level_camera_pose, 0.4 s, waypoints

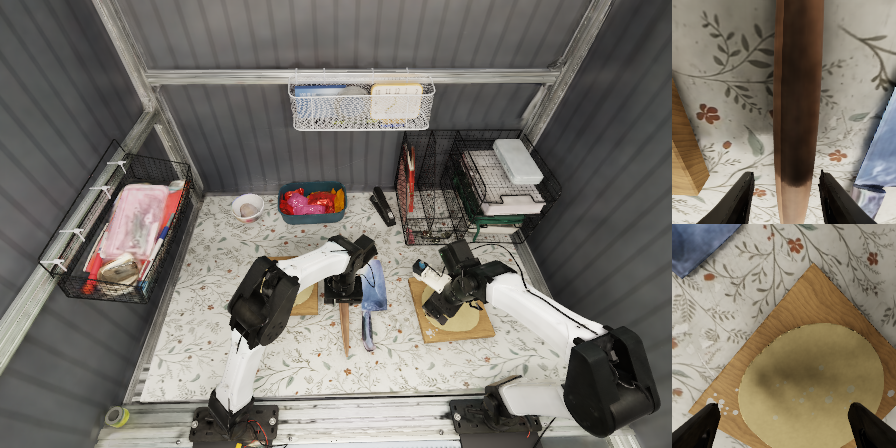R 275 798 386, -10 96 27, 68 -13 72, 88. L 12 851 406, -3 100 -3, 100 3 3, 46. Camera 882, -1 77 63, 100 1 0
R569700346490596527568487572088 L503713351497600497600503503046

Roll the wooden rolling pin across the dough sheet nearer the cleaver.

L504715352499600499600501504044
